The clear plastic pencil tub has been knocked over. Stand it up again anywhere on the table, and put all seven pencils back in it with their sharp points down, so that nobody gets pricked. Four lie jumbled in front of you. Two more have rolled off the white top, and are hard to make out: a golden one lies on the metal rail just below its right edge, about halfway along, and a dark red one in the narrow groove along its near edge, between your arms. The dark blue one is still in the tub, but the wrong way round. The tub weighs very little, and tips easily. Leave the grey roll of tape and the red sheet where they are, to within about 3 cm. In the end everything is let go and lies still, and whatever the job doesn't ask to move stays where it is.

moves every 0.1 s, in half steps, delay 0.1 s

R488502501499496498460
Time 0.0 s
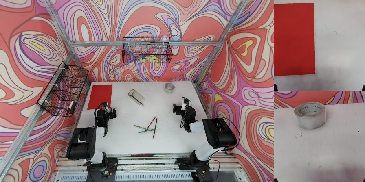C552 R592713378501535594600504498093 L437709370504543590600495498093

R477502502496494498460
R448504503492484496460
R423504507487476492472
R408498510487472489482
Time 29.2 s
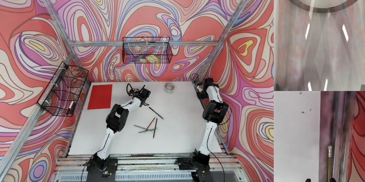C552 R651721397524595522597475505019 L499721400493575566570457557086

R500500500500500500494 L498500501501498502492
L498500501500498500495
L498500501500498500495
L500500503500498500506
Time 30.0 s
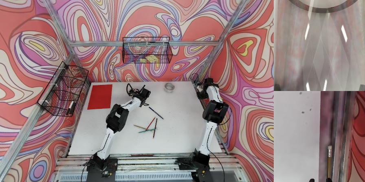C552 R651721397524595522597475505013 L498721399491575565570458558086

R522522506 L502466496496498491500
R530532510 L502450486489498481500
R534538510 L502436479483496470500
R531540512 L500428473478494459500
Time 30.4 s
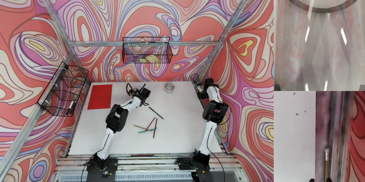C552 R654724397524595522596474505013 L498718397493579561567459561086

R522538514 L496426468474492454500
R516534515 L498436460470494452500
R511532515 L502448452465494452500
R509526513 L507456448463496450500
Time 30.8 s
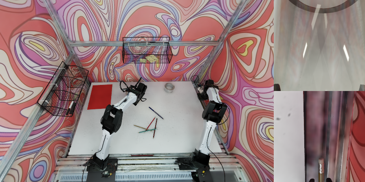C552 R656730399524595521596474505013 L496708393505586551555455570086

R510524510 L510456449463496450500
R510518507 L508456447463494450500
R509514506 L510454449465494449500
R508512504 L510454449465494449500
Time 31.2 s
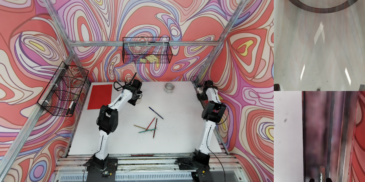C552 R657731400525595521596474505013 L494704386521591537542458580086

R507512502 L510456449465496449500
R504512502 L510460449465496449500
R504514502 L512462449466494446500
R504512502 L514468448466494446500
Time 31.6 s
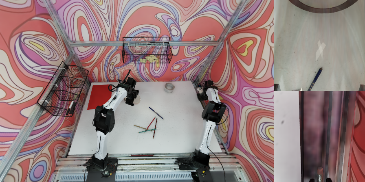C552 R657732400524595522596474505013 L493700380537589525529464589086

R501506502 L513474443463494445500
L512484442461496447500
L512488442463496445500
L510490443463496445500
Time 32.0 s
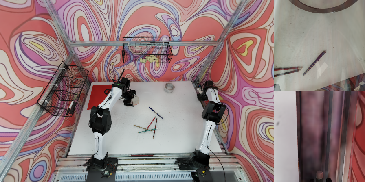C552 R658733400524595522597474505013 L492699373554583513517473595086

L512488445464494444500
L513486451466494443500
L514486455469494444500
L516480468479496454500
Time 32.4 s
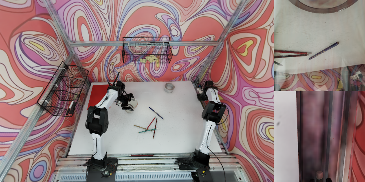C552 R658733400524595522597474505013 L491701365569572503508488599086

L517482475483498460500
L517482480487498465500
L515486479487498465500
L511484485489498471500
